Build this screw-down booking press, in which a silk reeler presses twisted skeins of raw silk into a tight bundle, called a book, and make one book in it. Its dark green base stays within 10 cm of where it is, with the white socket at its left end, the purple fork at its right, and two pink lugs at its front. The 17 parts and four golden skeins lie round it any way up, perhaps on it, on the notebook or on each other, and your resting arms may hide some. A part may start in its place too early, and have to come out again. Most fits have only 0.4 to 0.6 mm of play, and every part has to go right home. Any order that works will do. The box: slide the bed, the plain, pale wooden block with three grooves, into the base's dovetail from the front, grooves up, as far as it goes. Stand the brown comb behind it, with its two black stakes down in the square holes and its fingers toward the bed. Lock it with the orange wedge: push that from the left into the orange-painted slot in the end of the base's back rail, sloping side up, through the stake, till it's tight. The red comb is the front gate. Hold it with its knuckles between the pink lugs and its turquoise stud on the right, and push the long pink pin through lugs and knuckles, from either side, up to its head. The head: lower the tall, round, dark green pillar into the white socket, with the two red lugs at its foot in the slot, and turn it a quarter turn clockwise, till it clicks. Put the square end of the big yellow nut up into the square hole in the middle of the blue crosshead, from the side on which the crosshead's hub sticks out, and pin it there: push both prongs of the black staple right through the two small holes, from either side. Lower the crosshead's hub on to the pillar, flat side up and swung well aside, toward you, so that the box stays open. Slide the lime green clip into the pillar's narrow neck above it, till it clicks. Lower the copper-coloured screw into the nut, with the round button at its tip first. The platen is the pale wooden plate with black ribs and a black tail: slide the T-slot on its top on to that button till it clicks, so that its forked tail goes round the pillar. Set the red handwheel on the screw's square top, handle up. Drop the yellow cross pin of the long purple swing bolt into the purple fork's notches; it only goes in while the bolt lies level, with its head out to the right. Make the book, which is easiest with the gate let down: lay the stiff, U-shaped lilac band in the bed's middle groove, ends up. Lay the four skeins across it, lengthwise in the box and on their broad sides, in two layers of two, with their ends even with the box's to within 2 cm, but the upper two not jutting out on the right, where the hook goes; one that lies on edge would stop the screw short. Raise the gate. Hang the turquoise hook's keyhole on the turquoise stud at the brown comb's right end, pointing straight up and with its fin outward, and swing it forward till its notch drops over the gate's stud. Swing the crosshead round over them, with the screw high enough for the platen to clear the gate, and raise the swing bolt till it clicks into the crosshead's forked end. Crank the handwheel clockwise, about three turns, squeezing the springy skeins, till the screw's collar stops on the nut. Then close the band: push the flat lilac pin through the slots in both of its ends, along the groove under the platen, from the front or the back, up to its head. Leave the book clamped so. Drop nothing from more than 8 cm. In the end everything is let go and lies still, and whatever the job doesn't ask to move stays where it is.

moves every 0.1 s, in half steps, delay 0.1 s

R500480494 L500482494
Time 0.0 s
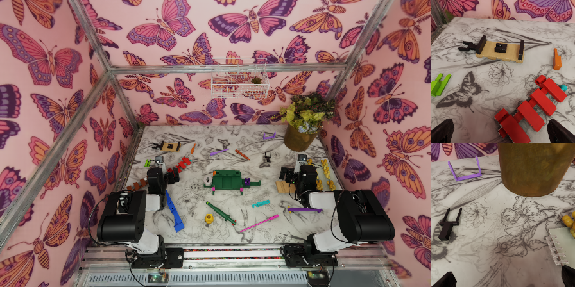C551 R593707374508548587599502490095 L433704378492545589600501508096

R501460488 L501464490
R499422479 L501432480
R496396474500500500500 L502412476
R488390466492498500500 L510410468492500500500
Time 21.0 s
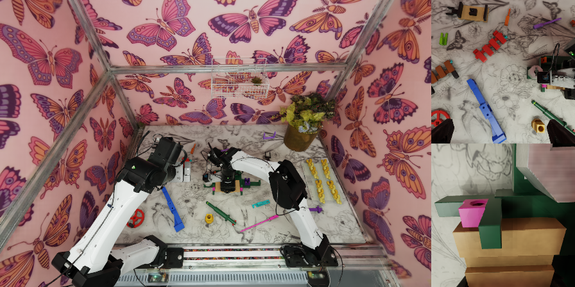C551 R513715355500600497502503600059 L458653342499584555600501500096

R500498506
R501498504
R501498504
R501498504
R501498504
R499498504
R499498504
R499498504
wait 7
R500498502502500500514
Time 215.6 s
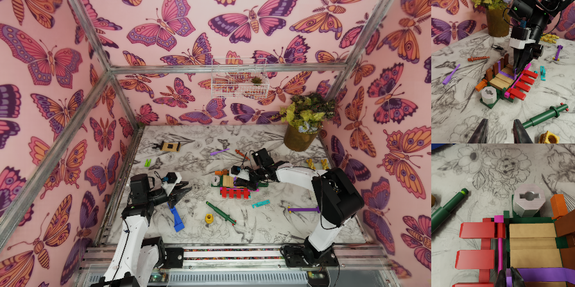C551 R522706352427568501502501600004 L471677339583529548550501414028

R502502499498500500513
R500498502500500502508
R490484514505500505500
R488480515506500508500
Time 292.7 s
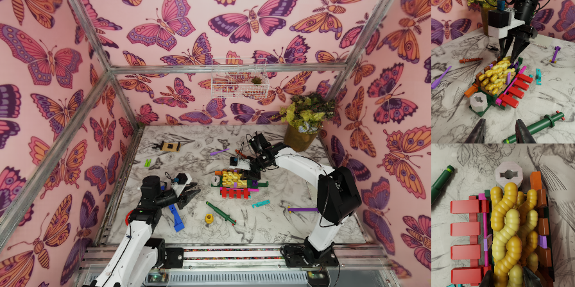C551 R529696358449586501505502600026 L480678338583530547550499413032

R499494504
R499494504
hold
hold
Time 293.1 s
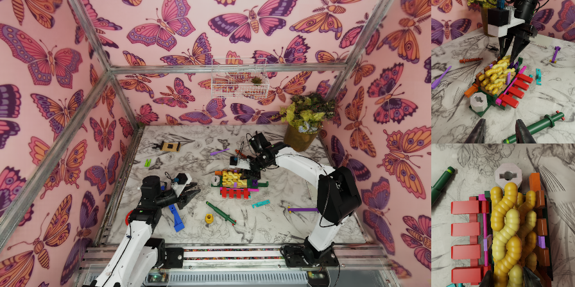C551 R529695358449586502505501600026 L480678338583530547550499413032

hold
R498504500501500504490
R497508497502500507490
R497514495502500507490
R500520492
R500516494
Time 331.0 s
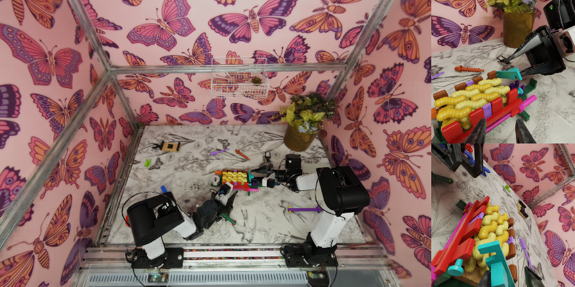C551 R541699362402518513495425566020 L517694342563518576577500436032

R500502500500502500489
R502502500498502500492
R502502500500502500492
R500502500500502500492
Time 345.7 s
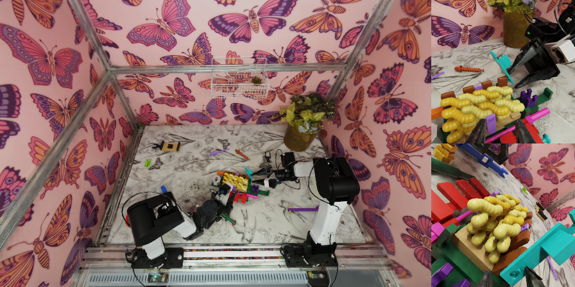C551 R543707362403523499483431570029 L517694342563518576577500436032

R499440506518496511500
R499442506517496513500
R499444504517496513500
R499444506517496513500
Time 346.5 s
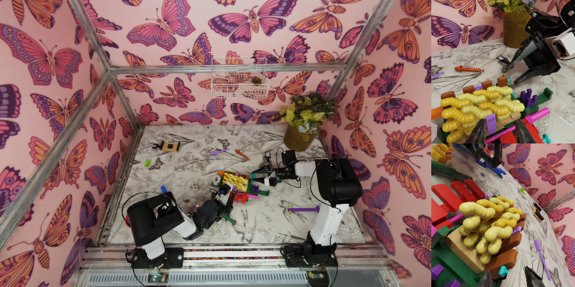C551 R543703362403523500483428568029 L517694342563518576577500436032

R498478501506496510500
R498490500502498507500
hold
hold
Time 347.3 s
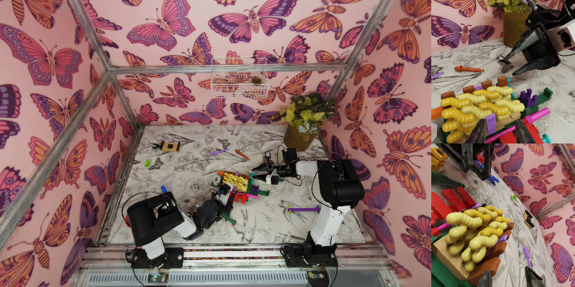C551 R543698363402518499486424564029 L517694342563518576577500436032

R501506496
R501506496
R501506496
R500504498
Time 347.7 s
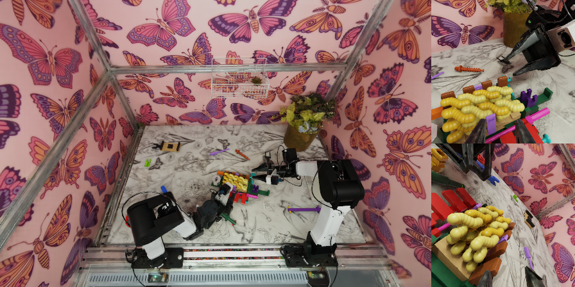C551 R543699363402518499486425564029 L517694342563518576577500436032

hold
R500502500500500498470
R500502500500500498470
R500502500500500498489
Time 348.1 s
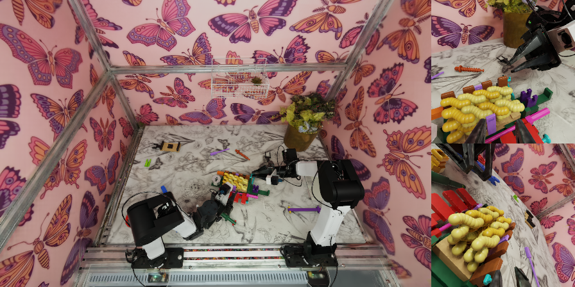C551 R543699363402518499486425565006 L517694342563518576577500436032

hold
hold
hold
hold
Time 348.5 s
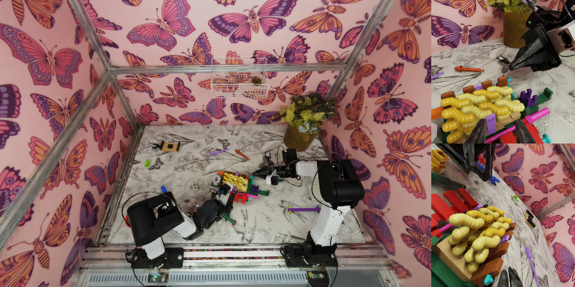C551 R543699362402518499486425565000 L517694342563518576577500436032

hold
hold
hold
hold
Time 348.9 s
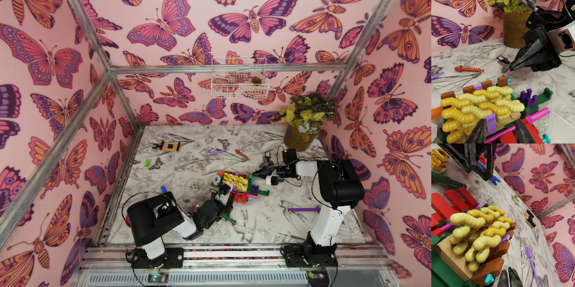C551 R543699362402518499485425565000 L517694342563518576577500436032

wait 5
R503496503494500500540
R508494502485502500540
R515492500471504501534
R517494496458506502509
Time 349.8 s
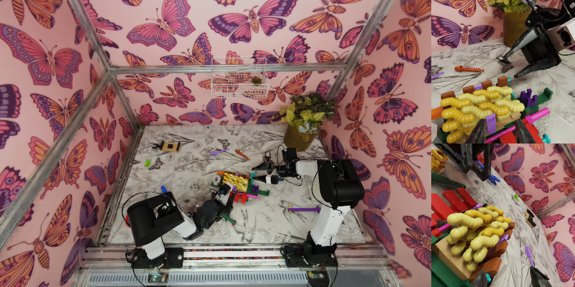C551 R543698363402519499485427566041 L517694342563518576577500436032

R522494493448508501505
R523494491442508502500
R523494489435508502500
R523496489433508503500
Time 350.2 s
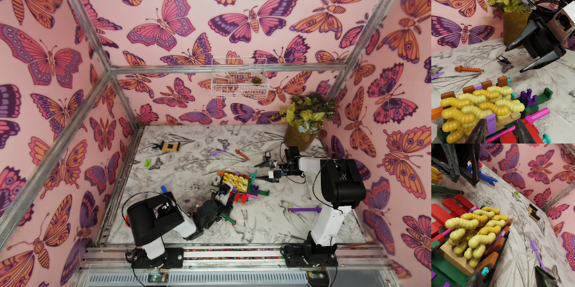C551 R546696363402519499488440579047 L517694342563518576577500436032

R524500486429510504500
R523502483427510504500
R519500484431512503500
R514498487436516500500
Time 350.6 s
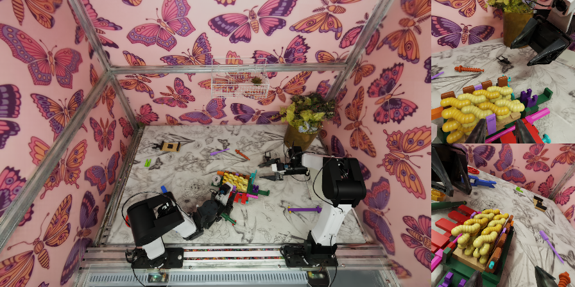C551 R550694363402519499492463592047 L517694342563518576577500436032

R507500487445518496500
R502498486454522492500
R498494493466526487500
R496494501471530484500
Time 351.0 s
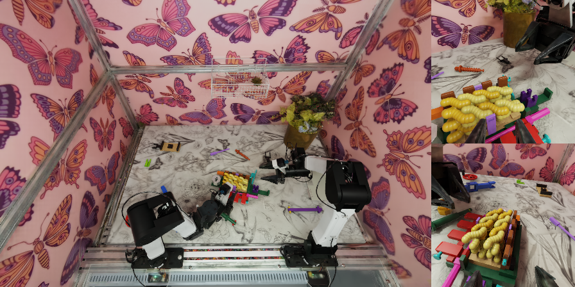C551 R551694359402521503500487599047 L517694342563518576577500436032

R494496507470534480500
R490498508469538477500
R488500507469540476500
R490502508467544475500
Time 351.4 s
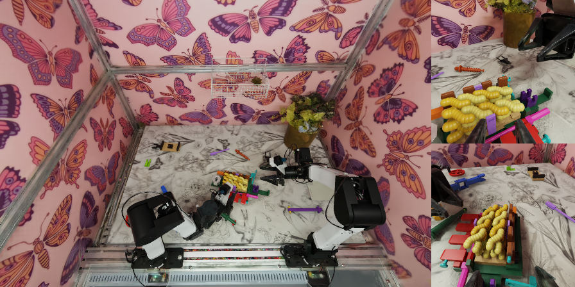C551 R551691358406532514514499599047 L517694342563518576577500436032

R492502508467546475500
R494506507468548473500
R495508503468548473500
R498510501468548473500
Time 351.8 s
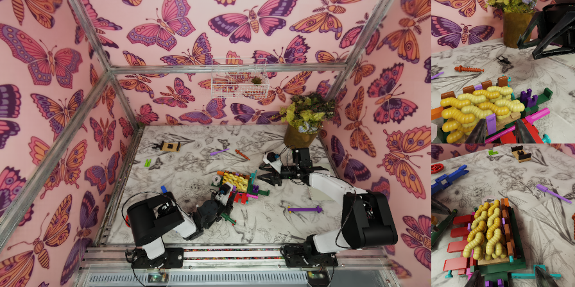C551 R548689357415547525533509594047 L517694342563518576577500436032

R500512498466548473500
R502510500466550473500
R503500505470550472500
R502492507474550473500
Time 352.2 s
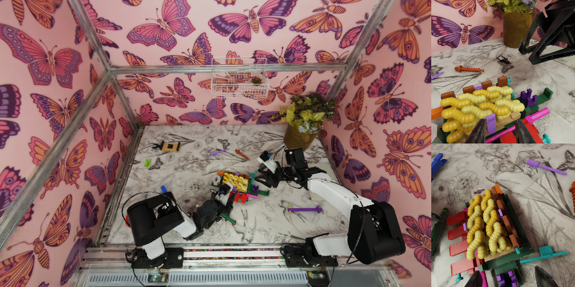C551 R545690354431565531554518582047 L517694342563518576577500436032

R504490507474550473500
R505492505474550473500
R507494504474552471500
R506498501473550470500
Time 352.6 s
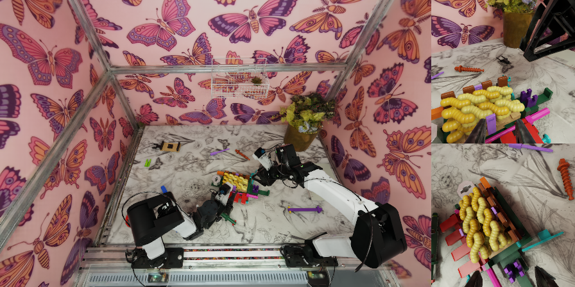C551 R543687353445576535569518570047 L517694342563518576577500436032

R506506500471552470500
R508508500471552470500
R509508498471550470500
R509504496473550470500
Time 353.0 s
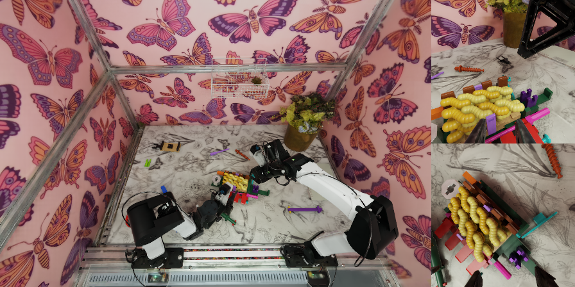C551 R541685353463587532584516552047 L517694342563518576577500436032

R508504494473548470500
R508504492474548471500
R508506492478542474500
R510506492481536477500
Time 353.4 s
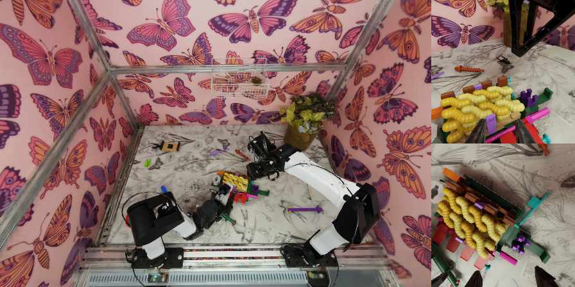C551 R539683352480595525594511533047 L517694342563518576577500436032

R512508493488526482500
R511508497495516488500
R508508500498510491500
R503506505501506494500
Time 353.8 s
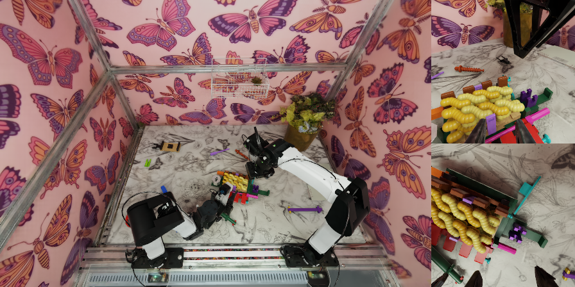C551 R540683350490597520597506521047 L517694342563518576577500436032

R500504508503504495500
R498504510503504497500
R498504510
R498502508
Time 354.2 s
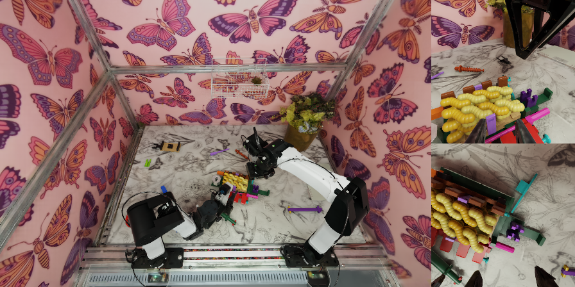C551 R540684350492598520598504520047 L517694342563518576577500436032

R499500506
R497498505
R497498503
R495500503
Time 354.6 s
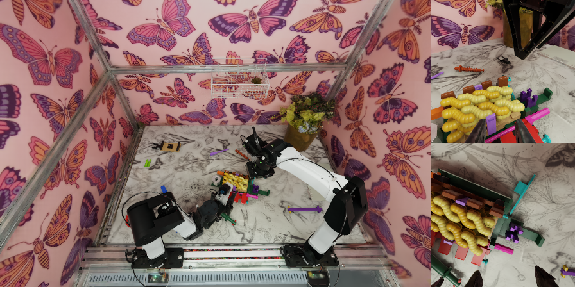C551 R541684351493598520598503519047 L517694342563518576577500436032

hold
hold
hold
hold
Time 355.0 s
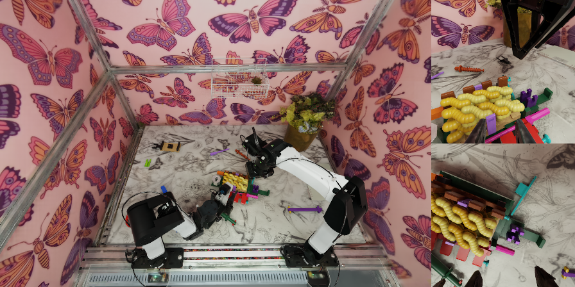C551 R540684351493598521598503519047 L517694342563518576577500436032

hold
R505510512497506497470 L483492496500504502500
R509520523495514495470 L463486492497508503500
R515534537490526491484 L438474484497516505500
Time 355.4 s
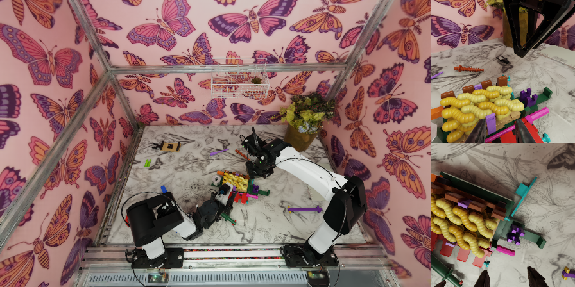C551 R540684352493598520598503518026 L516694342563518575576500436032

R522542545486534490500 L426468481496522507500
R525532538488530491500 L446484478495522511500
R531534539486534488500 L452500471492528516500
R531536539485536488500 L447516466486530521500
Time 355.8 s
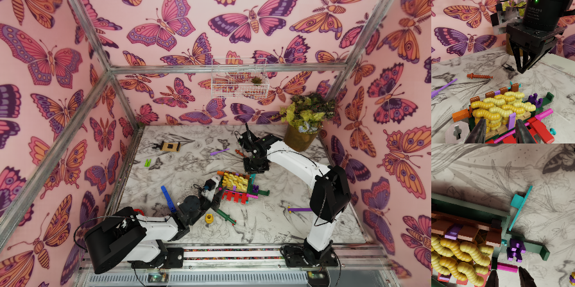C551 R540691360499599516600500505018 L505684342567514573574499432032

R527530530486530488500 L455524468487526519500
R533540531485534488500 L452518463487528519500
R536540530483536485500 L455526459484532521500
R530530526485532488500 L457528466482528520500
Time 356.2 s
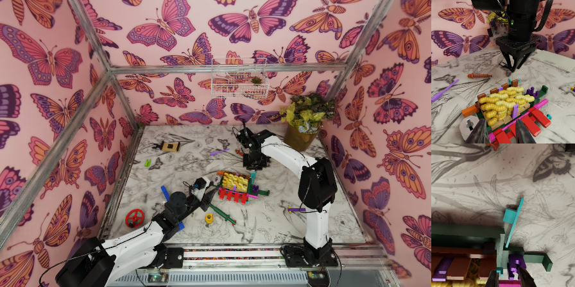C551 R541696367505599510599496490018 L495680340572517567568501427032

R533532525485530488500 L464512464488528515500
R534528513483528487500 L476510463486532513500
R530522514485526488500 L473502468489528512500
R529522509485522488500 L477492469492526506500
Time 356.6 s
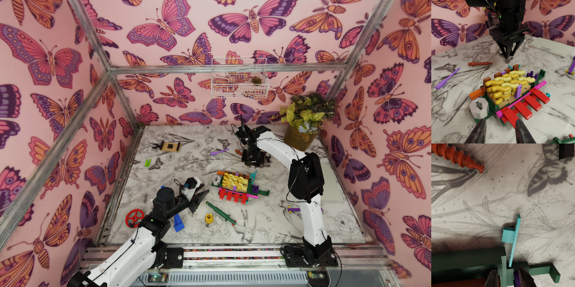C551 R542701374509599505597493476018 L486681339575525561563501422032

R528516497486516490500 L493490469495524505500
R529512493488514491500 L497492472495522503500
R527510492488512491500 L496490476497518503500
R526510496488512491500 L492486482500516502500
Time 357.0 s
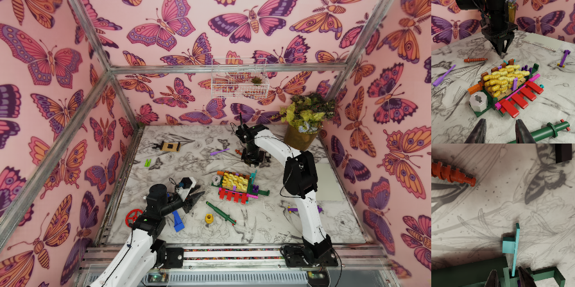C551 R543704377511599501595490469018 L483680336579528555557500418032

R525514498488510491500 L490482483502514500500
R526514494488510491500 L492482483502514500500
R527512492488510491500 L492480483502514500500
R525510492490508491500 L494480484502512500500
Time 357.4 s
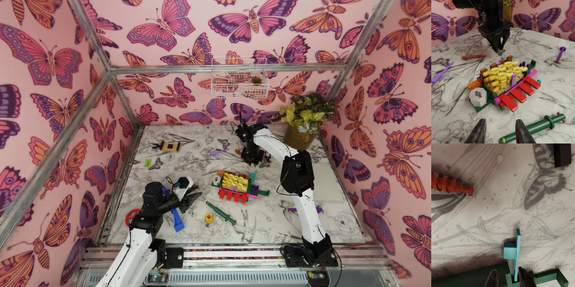C551 R543705379512599499593488465018 L480680336580530552555499416032

R523506489489506493500 L500482485502510500500
R522504487489506493500 L503486486502510500500
R522504487491504494500 L505488489502508500500
R520504487491504494500 L504486493504506499500
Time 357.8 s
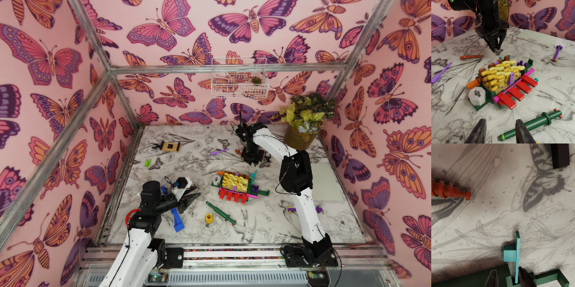C551 R544706380513599499592487463018 L480679334581530550552499415032

R520506487491502494500 L503486495504504499500
R520506487491502494500 L503486495
R515506489493502496500 L501488496
R508504492 L500490498
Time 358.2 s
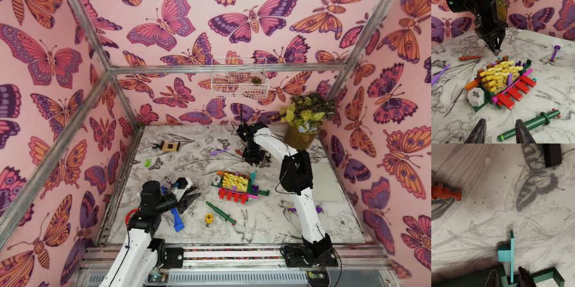C551 R546706379515599496592485463018 L480678334582530549551500414032

R503504495 L500496498
hold
hold
hold
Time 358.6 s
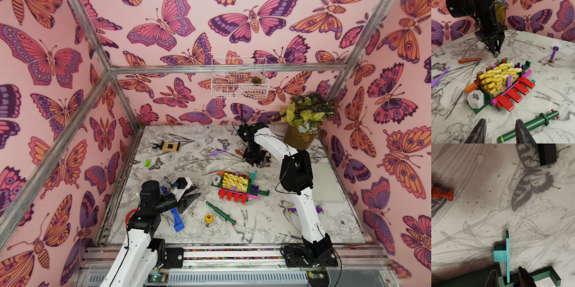C551 R547706378515599494591484462018 L480677334582529549551500414032

R502514499
R506526500
R508536502
R506534508
R500520515507500504500
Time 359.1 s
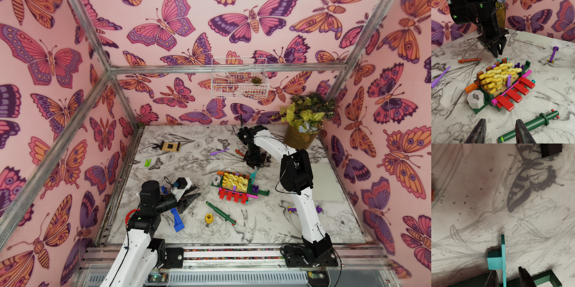C551 R548711376517598491591481463018 L480677334582529549551501414032

R498516516509498504500
R496512515509498504500
R499514512507498504500
R498504514507498504500
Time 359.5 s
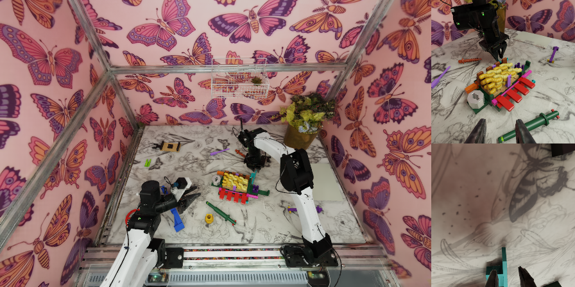C551 R549715376517598491590481462018 L480677334582529549551501414032

R498502514509498504500
R499506512507498504500
R499508510508498502500
R499506512507498504500
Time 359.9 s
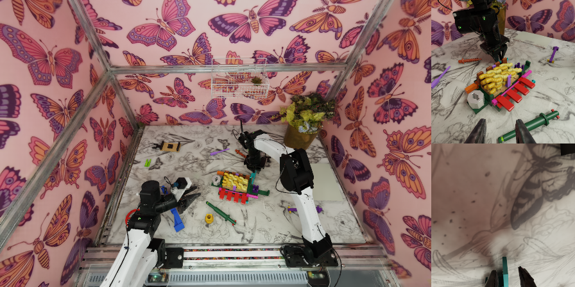C551 R549718376517598491590481462018 L480677334582529549551501414032

R498500514507498504500
R498496514507498504500
R497492514507498504500
R497492512507496504500
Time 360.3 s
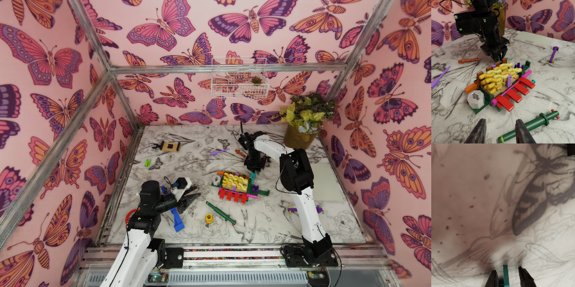C551 R549719376517598491590481462018 L480677334582529549551501414032

R497492512507496504500
R497492512507496504500
R497492512507498504500
R497492512505498503500
R498492510
R498492508
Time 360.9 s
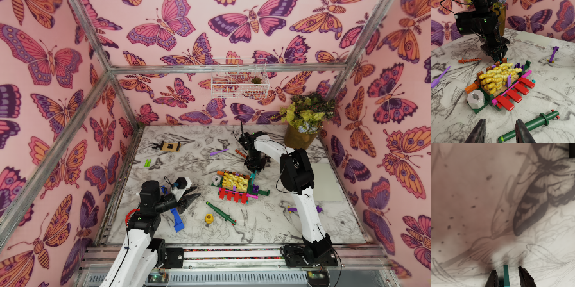C551 R549719376517598492591482463018 L480677334582529549551501414032

R499492506
R497492503
R498492501
R498492500
